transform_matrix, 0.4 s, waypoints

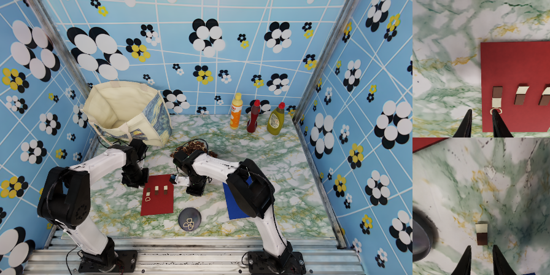R 267 -12 35, -1 -1 -100, 97 -23 -1, 23. L 286 240 57, -1 0 -100, 9 -100 0, 24. Camera -120 -60 886, 63 1 -77, 1 -100 -1
right matrix: 0.227 0.974 -0.008 0.267 0.974 -0.227 -0.006 -0.012 -0.008 -0.006 -1.000 0.035; gripper: 0.023
left matrix: 0.996 0.091 -0.011 0.286 0.091 -0.996 0.003 0.240 -0.010 -0.004 -1.000 0.057; gripper: 0.024

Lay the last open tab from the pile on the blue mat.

right matrix: 0.182 0.983 -0.011 0.268 0.983 -0.182 0.000 -0.014 -0.002 -0.011 -1.000 0.012
